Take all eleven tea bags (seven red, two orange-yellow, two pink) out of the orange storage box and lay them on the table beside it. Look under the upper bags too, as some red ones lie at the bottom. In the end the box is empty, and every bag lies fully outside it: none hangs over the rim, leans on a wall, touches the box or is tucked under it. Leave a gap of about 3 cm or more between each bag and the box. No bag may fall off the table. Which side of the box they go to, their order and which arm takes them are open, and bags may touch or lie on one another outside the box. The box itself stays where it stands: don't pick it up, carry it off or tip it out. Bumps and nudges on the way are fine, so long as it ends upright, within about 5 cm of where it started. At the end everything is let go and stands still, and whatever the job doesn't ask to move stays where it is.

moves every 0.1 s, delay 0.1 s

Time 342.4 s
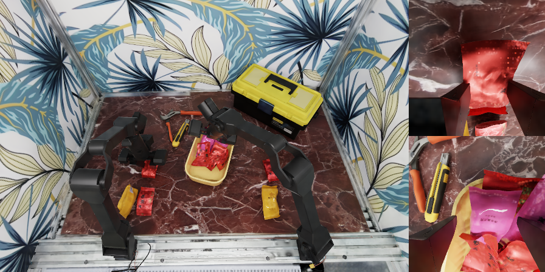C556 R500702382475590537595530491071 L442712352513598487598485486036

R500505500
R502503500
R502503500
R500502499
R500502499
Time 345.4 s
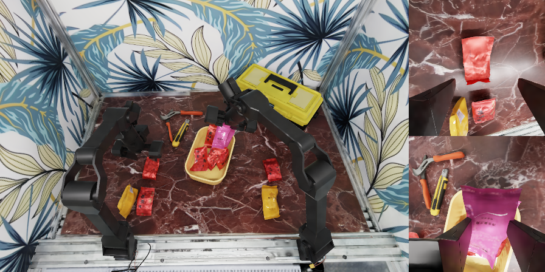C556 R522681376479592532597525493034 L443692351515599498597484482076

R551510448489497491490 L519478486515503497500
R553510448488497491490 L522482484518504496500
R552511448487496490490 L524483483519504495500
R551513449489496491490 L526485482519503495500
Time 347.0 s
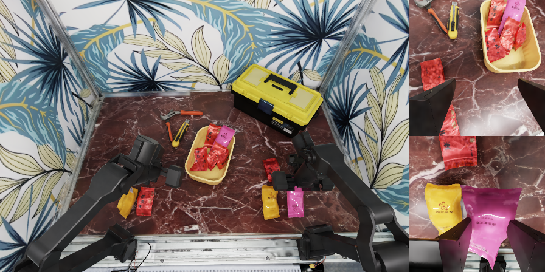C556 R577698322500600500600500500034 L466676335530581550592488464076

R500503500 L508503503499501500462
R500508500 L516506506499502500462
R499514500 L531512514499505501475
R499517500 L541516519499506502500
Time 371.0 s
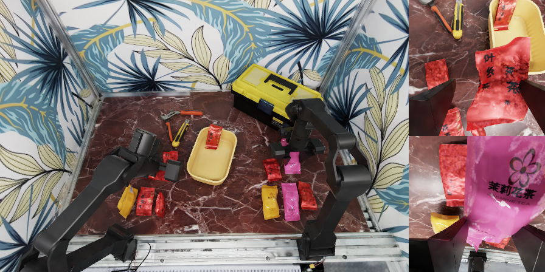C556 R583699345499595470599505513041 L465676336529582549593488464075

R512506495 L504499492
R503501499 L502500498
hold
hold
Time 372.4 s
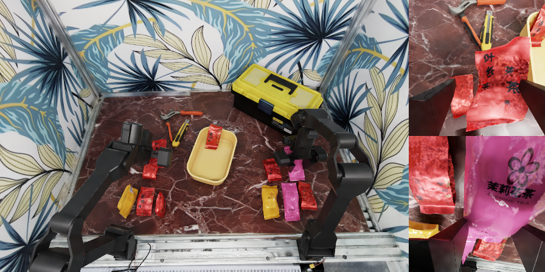C556 R585708344500595469599505516041 L448686360516581557598494480075

R500508500 L462521554502489504500
R500508500 L463521553502489503500
R499508500 L465525549503490503500
R500508500 L469531544502491503500
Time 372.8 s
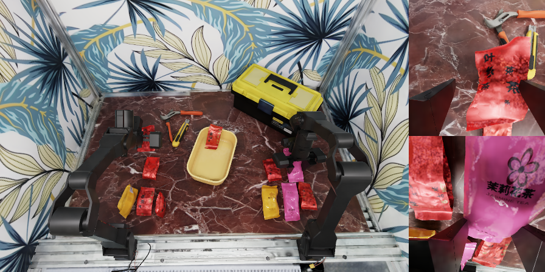C556 R585711344500595469599505516041 L434695381504579561600498495075

R500504500 L483535526501495502500
L494535510
L500528501
L500519500
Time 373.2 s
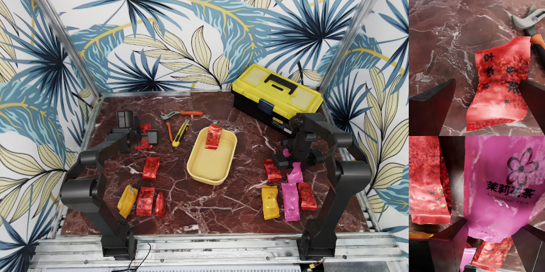C556 R585712344500595469599505516041 L429709387499579562600501500075

L501514501
L501514500
L501514500
L500514499
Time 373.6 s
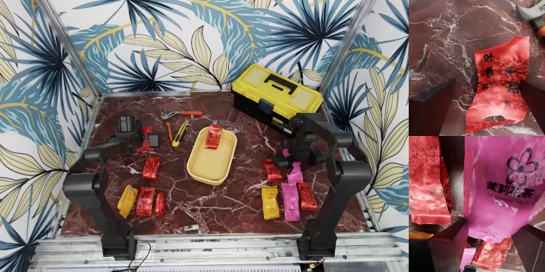C556 R585712344500595469599505516041 L429713388500578563600500500075

L500511498
L500506498
L501505497
L500505497
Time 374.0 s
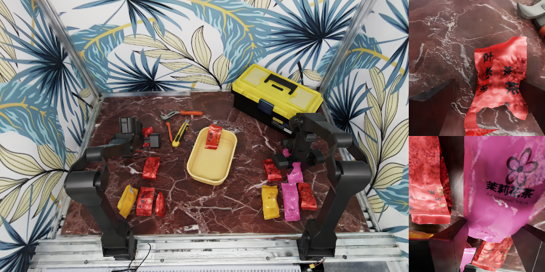C556 R585712344500595469599505516041 L429714389500577563600500500075

L500505497
L500505497
L500505497
L500506497
L500505497
L501505497
L501504497
L500505497
L500505497
R500501499500501500540 L500505498502500500500
R500500500500500500540 L501505499506500500500
R500500500500500500540 L501506500508500500500
R500500500500500500519 L502506501509501500500
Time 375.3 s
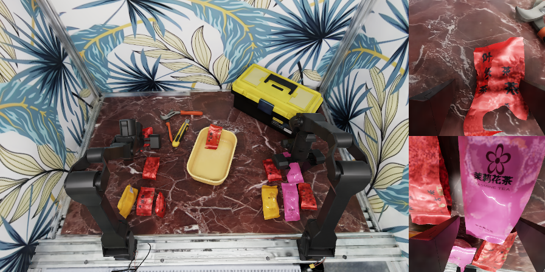C556 R585712344500595469599505515085 L429715389500572569600500500075

L503505500509500500500
L503501502510500499500
R500491502 L506501503508500499500
R500481504 L508501503506500500500
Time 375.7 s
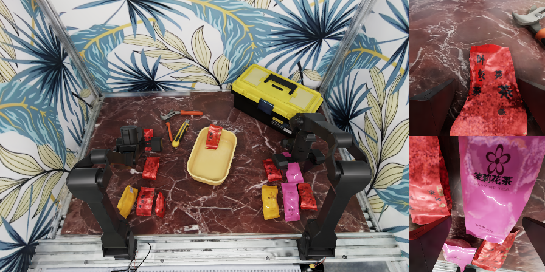C556 R585712344500595469599505515084 L430716390500563578600500500075

R497468506502500501500 L509501504504500500500
R495461505504500502500 L510502504504500500500
R479454499510501505500 L506501503
R465452493515501508500 L502501501
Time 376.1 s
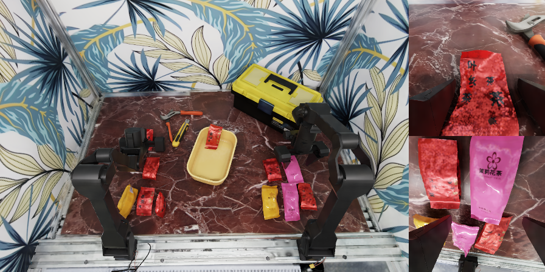C556 R582697346497597475599507516084 L434716392500558582600501500075

R450463488524501513500 L500502499
R444474487530501516500
R436479487531501516500
R432479485529501515500 L500502499
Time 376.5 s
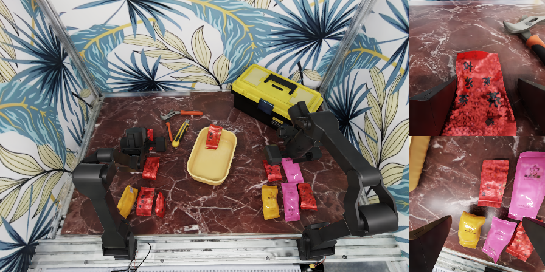C556 R560684341478597512596519519084 L434716392500558582600501500075

R437480485525502514500
R444483486522502512500
R460487491516502509500
R472491493511501506500
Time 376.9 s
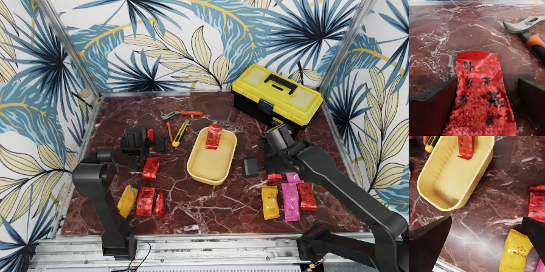C556 R537677336465584542593527524084 L434716392500558582600501500075

R488496497505500503500
R496499499
hold
hold
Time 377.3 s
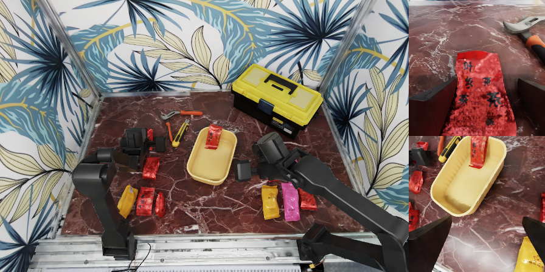C556 R534676335463581545592528525084 L434716392500558582600501500075

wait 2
R496502507500503499483 L498491498
R493505514499505499483 L494484496
R487508527499509498500 L495472494498501500500
R483511537499512497505 L497464493497500500500
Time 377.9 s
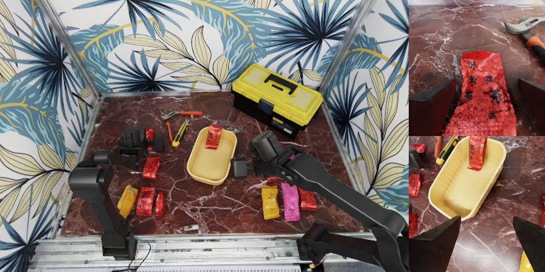C556 R531678340467582546594527520069 L432711390500560580600500500075

R477515547499515495500 L502453484494500500500
R475516553499517495500 L504445476493500500500
R473517557498519495500 L508448460491504501500
R473517556498519495500 L512453449489507502500
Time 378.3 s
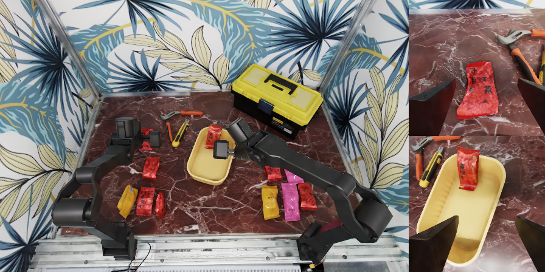C556 R521685360484585551598520497067 L433692380501568573600500499075

R474517556499519494500 L514458443489508502500
R474516555499518494500 L514459442491508502500
R479519543499514496500 L513464446492507502500
R486521532499510497500 L512467452493506501500
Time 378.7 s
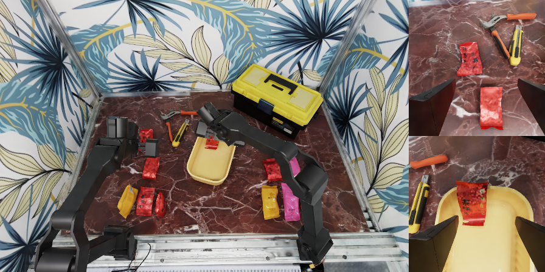C556 R512692379502586552596513475067 L438679359506578562599501489075

R492521519499505498500 L508476465495504501500
R496520510 L506482476497503501500
R499511504 L503490489
R500504501 L501494497
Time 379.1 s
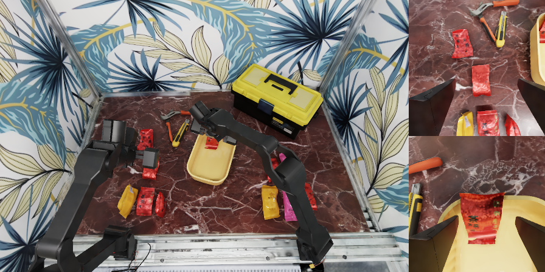C556 R509701386507586550595510469067 L442670346509583555598502482075

L500497501
L500497501
L500497501
L500497501
L500497501
hold
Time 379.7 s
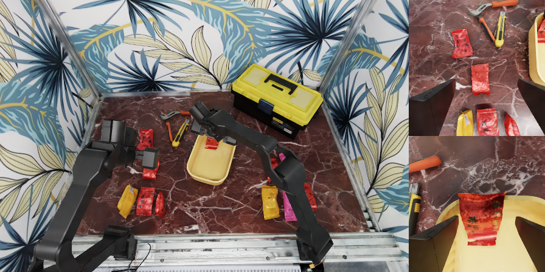C556 R509701386507586550595510469067 L441670346508582556598502483075

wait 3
R497508501
R494516502
R495520503
R498520503
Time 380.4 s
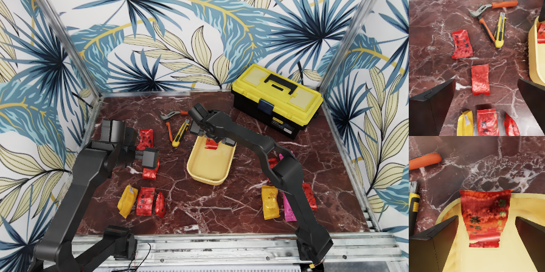C556 R508705386507586550595510469067 L441670346508582556598502483075

R500512502
R501505501
hold
hold
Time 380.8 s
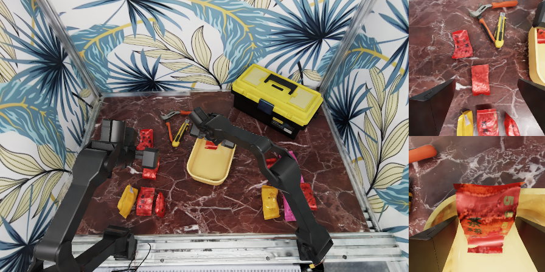C556 R508708387507586550595510469067 L441670346508582556598502483075

R500501500501500500460
R500501501501500500460
R500501501500500500460
R500500500500500500463
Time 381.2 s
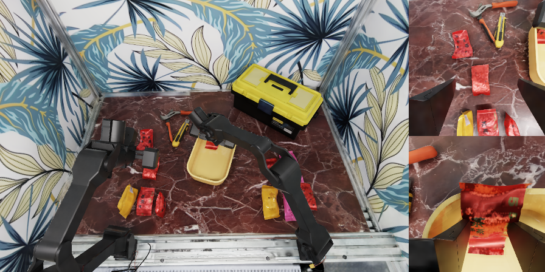C556 R508708387507586551595510469036 L441670346508582556598502483075

R501501500500500500464
R500502500500500500464
hold
hold
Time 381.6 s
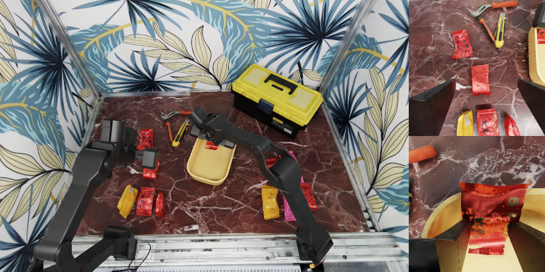C556 R508708387507586551594511469036 L441670346508582556598502483075

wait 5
R501491501
R502483503
R503470504499499500490
R503460504500498501490
R508457491498495501490
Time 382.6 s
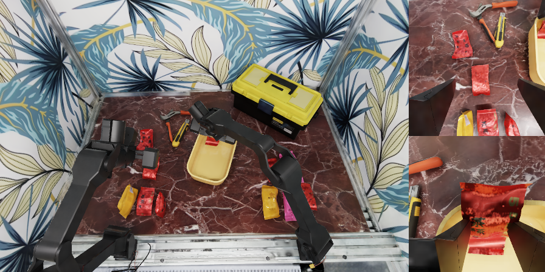C556 R508698389506586550595511470036 L441670346508582556598502483075

R513457478496494501490
R520477457492490501490
R526499442487488500490
R528510435486487499490
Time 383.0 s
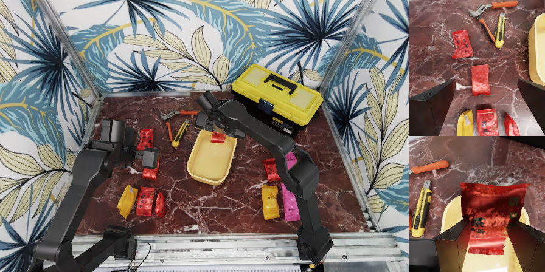C556 R516688374500591541598509481036 L441670346508582556598502483075

R528510435487487498490
R528510436486486499490
R528512436484485499490
R528515436487488499490
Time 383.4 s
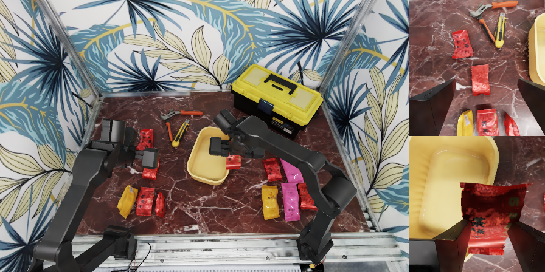C556 R528691349495598521600506498036 L441670346508582556598502483075

R528517436491491500490
R525518443494494500490
R521518451495495500490
R515514465496496500490
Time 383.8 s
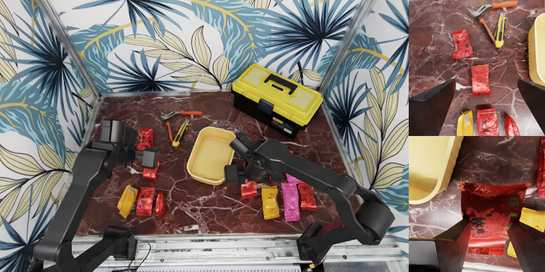C556 R538697326494599510600506507036 L441670346508582556598502483075

R511510476496496500490
R505504488
R501501496
hold
